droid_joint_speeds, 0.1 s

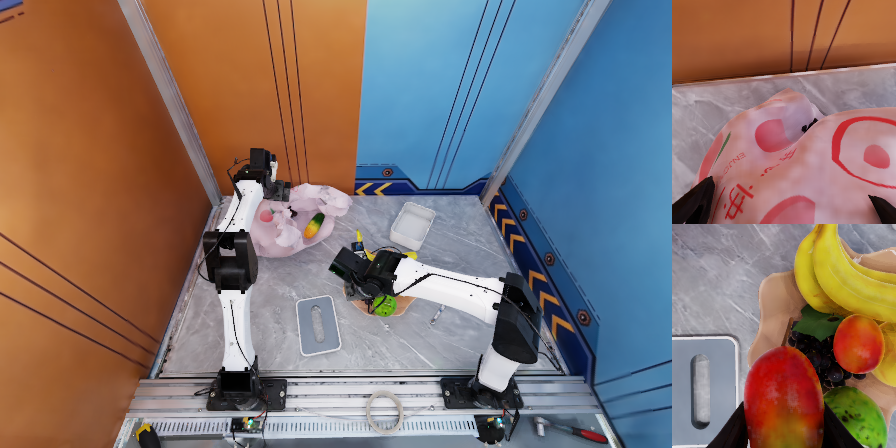R joints 59 102 84 -56 20 48, 245 5 144, 43 6 -90, 16 -99 1, 47. L joints -1 131 127 -47 0 4, 591 294 186, 63 0 -78, -7 -100 -5, 95. Camera -142 78 876, 65 -1 -76, -1 -100 0

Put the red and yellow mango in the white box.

[-0.23, -0.01, 0.05, -0.01, 0.05, -0.10, 0.56, -0.12, -0.35, -0.50, 0.13, -0.05, 0.02, 0.00]
